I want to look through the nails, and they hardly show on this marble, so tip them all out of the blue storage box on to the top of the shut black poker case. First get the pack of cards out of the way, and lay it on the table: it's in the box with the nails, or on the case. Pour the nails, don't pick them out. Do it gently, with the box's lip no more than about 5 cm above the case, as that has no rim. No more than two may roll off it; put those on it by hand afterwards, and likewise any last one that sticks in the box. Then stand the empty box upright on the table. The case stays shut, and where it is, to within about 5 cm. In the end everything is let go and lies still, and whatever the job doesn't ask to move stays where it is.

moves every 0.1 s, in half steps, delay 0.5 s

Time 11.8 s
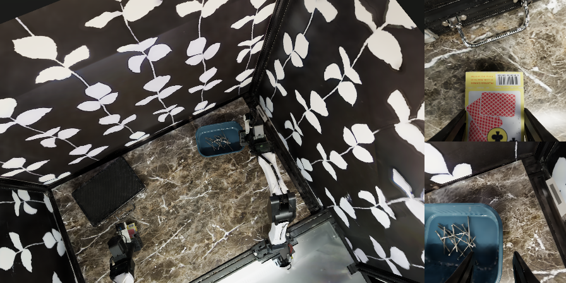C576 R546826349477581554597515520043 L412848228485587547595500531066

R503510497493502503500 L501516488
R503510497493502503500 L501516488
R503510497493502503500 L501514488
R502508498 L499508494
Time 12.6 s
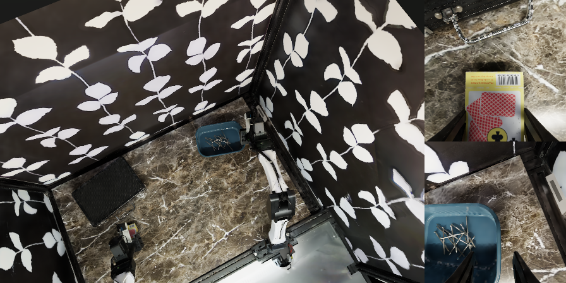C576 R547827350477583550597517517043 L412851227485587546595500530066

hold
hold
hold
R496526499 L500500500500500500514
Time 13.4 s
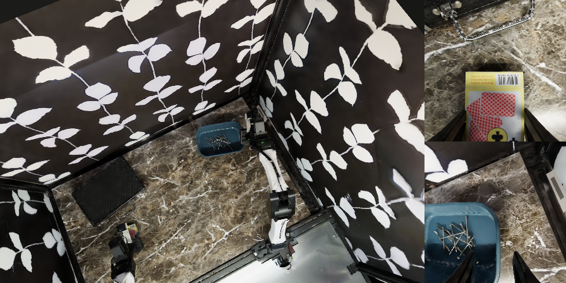C576 R547828350476584549597518516043 L412851227485587547596500530066

R485546503 L495412497502498500500
R488512508508500500500 L494404488502496500500
R492496508510500500500 L495406478
R495500503506500499500 L499430477497496497500
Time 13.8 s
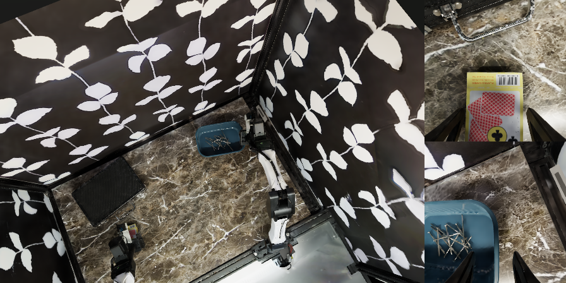C576 R548834349477584548597518516043 L412851226486587546596500530079

R496504499 L499446469495494497500
R497502497 L499462461495492497500
R497502495 L497462460497492497500
L493458468500492500500
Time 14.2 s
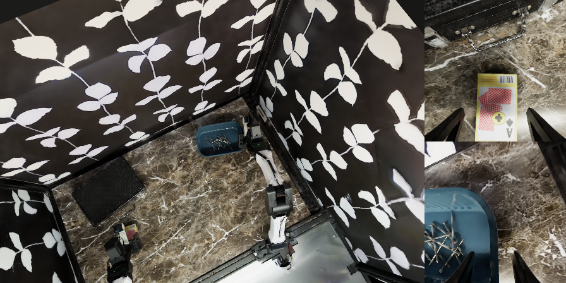C576 R546843349476585547597518516043 L411840227484586548595500531079

R500494500 L496462474
R502490502 L499466479
R502490502 L498468483500496500500
R502490502 L497466485
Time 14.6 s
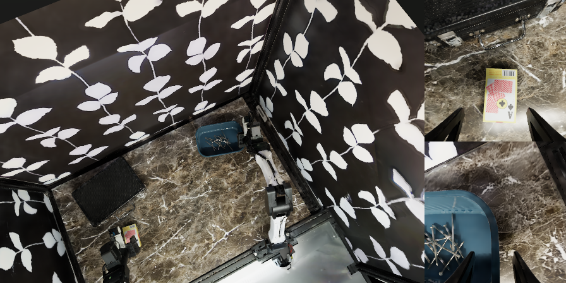C576 R546843349476584548597519516043 L410833223484587546594500533079

R502492500 L497464487502496500500
R500492500 L495462487
R502492500 L498466491
R500492500 L499470496
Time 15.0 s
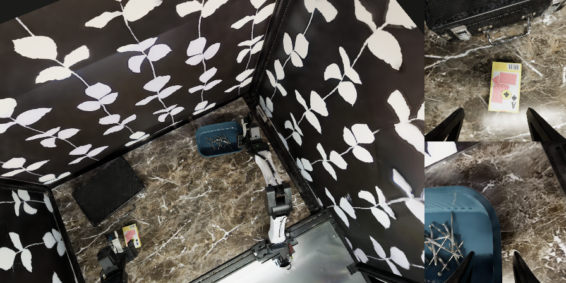C576 R545844349476584548597518516043 L409830219483588545593500536079

R500492500 L502474498
R500494500 L500476500
R500496500 L500474502
L500474502
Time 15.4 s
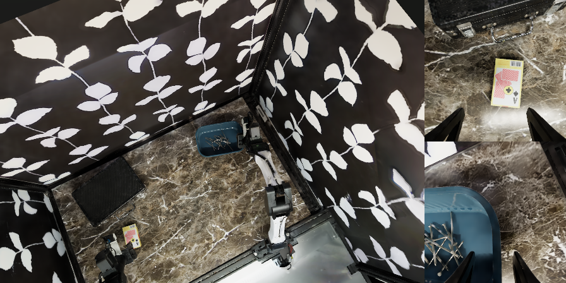C576 R545844349476584548597518516043 L408829217482588544592500538079

L500478502
L500488500
hold
hold
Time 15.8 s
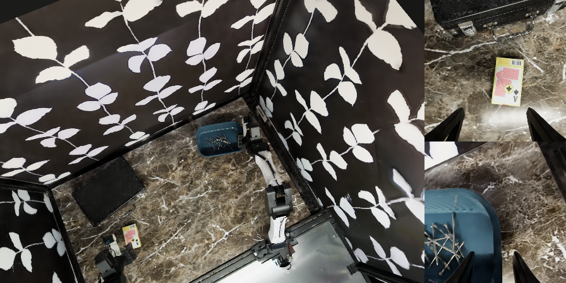C576 R545843349476584549597518516043 L408828216483588544592499538079

hold
hold
hold
R502502500500500500460
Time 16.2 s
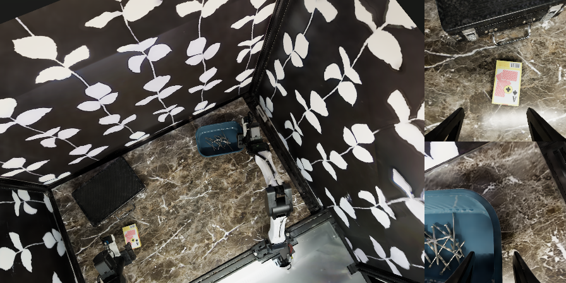C576 R545843349476584549597518516043 L408825216482587546592500538079

R500500500500500500460
R500502500500500500481
R500502500500500500494
R500500500500500500494
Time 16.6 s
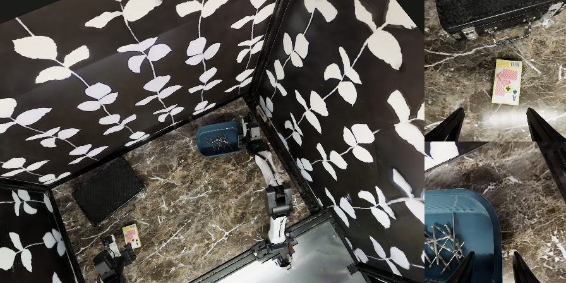C576 R545843349476584549597518516043 L408825216482587545592500538079

R500500500500500500494
R500488500
R500476500
R500450500
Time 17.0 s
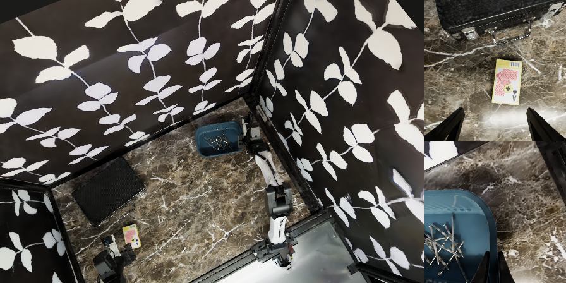C576 R546843349477584549597518516007 L408825216482587545592500538079

R500426500
R499428504
R496436509506500501494
R495450511507498504494
R493462511507498504494
R493464513507498504494
R493464515509498504494
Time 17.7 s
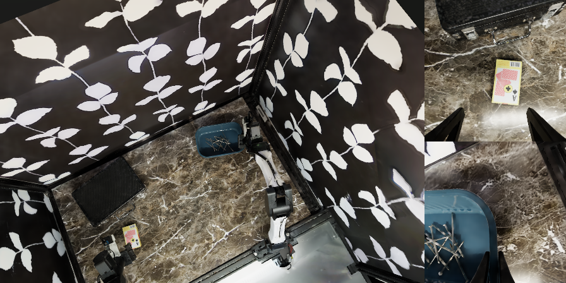C576 R546841348478586547597517515007 L408825216482587545592500538079

R493464515509498504494
R493472511507498504494
R494482509505498503494
R495492505
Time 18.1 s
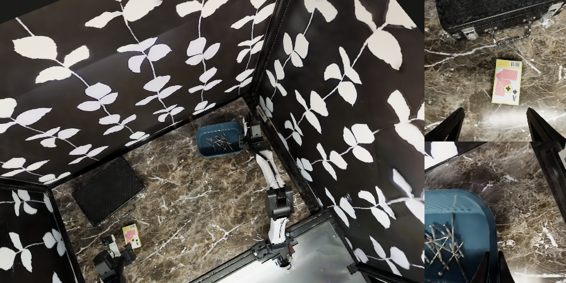C576 R547838347479586546598516514007 L408825216482587545592500538079

hold
hold
hold
hold
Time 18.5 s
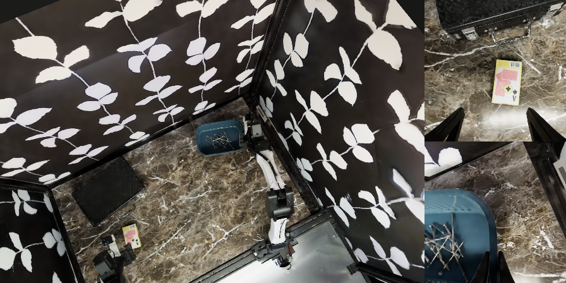C576 R546834349478585549597516515007 L408825216482587545592500538079

hold
hold
hold
R483502484500492500494 L513494515502504498462
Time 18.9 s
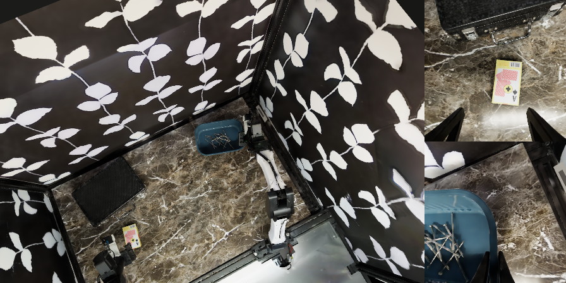C576 R546833349477584549597517516007 L408825216482587545592500538079

R464502467500484500494 L524488530502510498462
R444504448500476500494 L536480549505516497480
R428506430498470500494 L546476558505520495500
R423508425498466500494 L550478559506522493500
R443510442498474500494 L540486540502516492500
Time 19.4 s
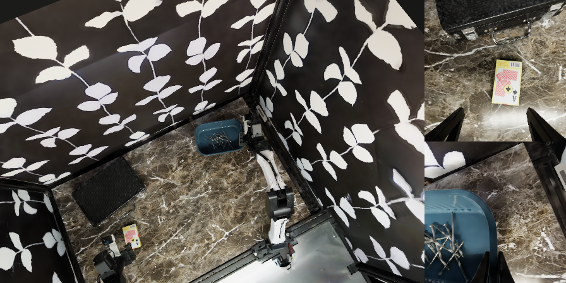C576 R546833349477584549597517516007 L408825216482587545592500538070

R447512445498474500494 L541488538502516492500
R447514443498474500494 L544488541502518492500
R440516431496470499494 L552486549502522492500
R446516439496474499494 L544490539502518492500
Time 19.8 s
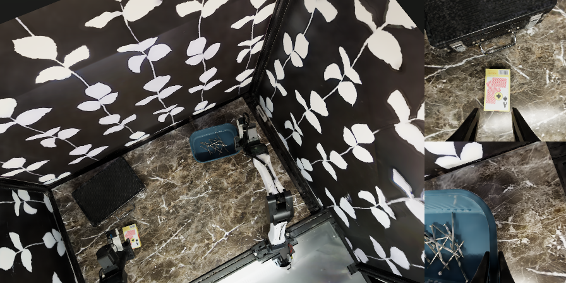C576 R538832343471584547595517527007 L412822224486586549595498530042

R444514438496474499494 L545492537500518492500
R447514437496472499494 L546494539500520492500
R441516427496470499494 L554494551502524492500
R451516436494474499494 L546496539501520494500
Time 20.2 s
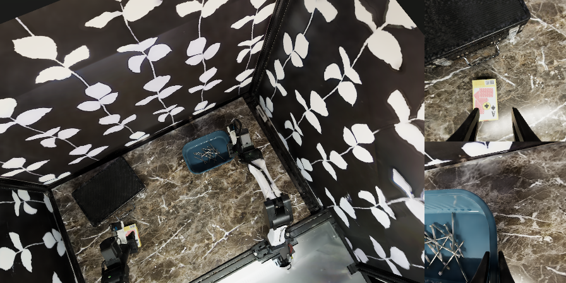C576 R529832335465583543590517540007 L417820232493585553598495521042

R449516435494474499494 L546498539501520494500
R449518435494474499494 L548496544503520495500
R444520424495470497494 L554496553504524493500
R452520432493474496494 L546498541503520495500
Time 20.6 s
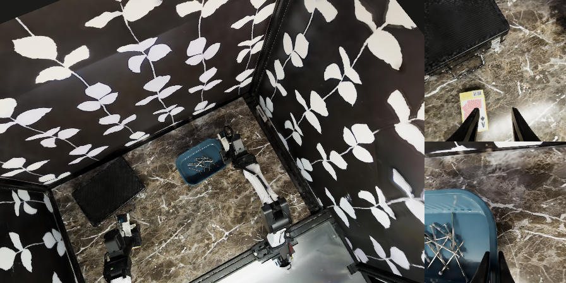C576 R519832327459583538583517552007 L423818240501584555599492512042

R452520432492474498494 L546498543503522495500
R452520430493474496494 L547498548506522493500
R448520423493470496494 L555498558506526493500
R456520431493474496494 L548500544503522495500
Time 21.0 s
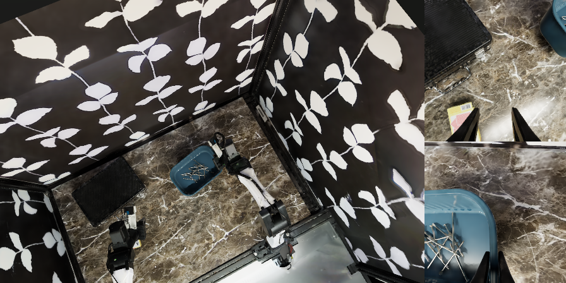C576 R510832319454583533575516564007 L430817248508583556599489502042

R457520429491474496494 L548500544503522495500
R457522429491472496494 L549498546506522493500
R450524423491470494494 L555500554506526493500
R456522431491474494494 L548504540502522492500
